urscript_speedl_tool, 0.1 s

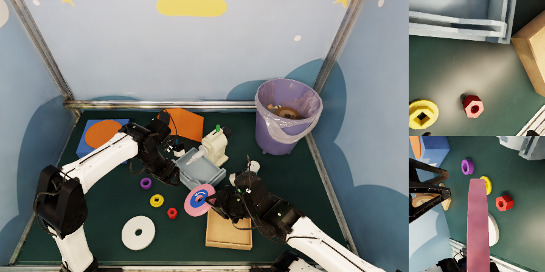R 30 698 320, -72 58 38, 53 81 -24, 12. L -107 739 419, 39 91 -10, 73 -37 -57, 70. Camera 882, 1 76 64, 100 -2 0

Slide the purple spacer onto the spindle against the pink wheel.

speedl(in_tool([0.013, -0.027, 0.064, -0.09, 0.05, -0.46]), a=5) # right
rq_move(255) # right
speedl(in_tool([-0.004, -0.128, 0.029, 0.35, -0.09, -0.32]), a=5) # left
rq_move(60) # left
